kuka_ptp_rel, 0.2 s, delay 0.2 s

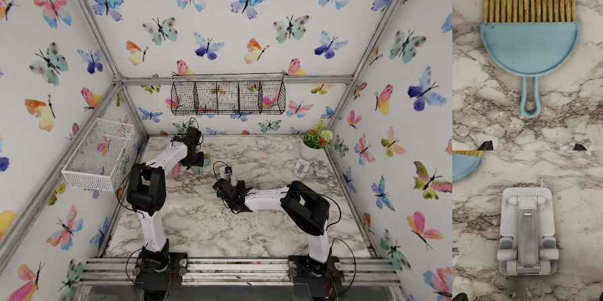R joints 59 113 65 -1 37 33, 329 38 67, 79 13 -60, 17 -99 2, 89. L joints -14 110 89 -50 -4 -13, 423 210 108, 33 0 -95, -2 -100 0, 55. Camera -148 28 881, 65 3 -76, 3 -100 -2

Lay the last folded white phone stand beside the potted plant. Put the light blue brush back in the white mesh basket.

R: PTP_REL {A1 -2.18, A2 3.43, A3 2.08, A4 3.05, A5 -1.97, A6 -2.08}
R: GRIP(89.5)
L: PTP_REL {A1 0.01, A2 1.11, A3 -4.34, A4 7.02, A5 -0.23, A6 0.09}
L: GRIP(54.7)
